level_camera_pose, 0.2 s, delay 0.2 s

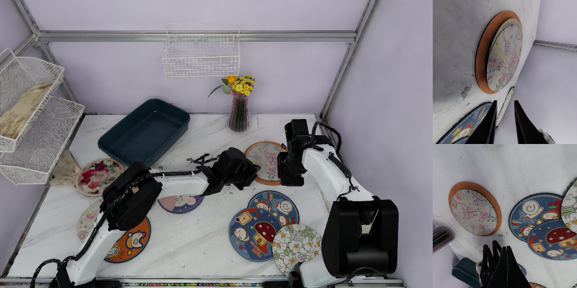R 215 695 444, -3 97 26, -4 26 -97, 0. L 139 755 509, 71 52 47, 36 -84 40, 25. Camera 824, 0 76 64, 100 0 0
R554674361497597526496526403000 L535689377571552547536416540025

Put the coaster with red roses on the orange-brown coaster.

L534688375571555545537417543025
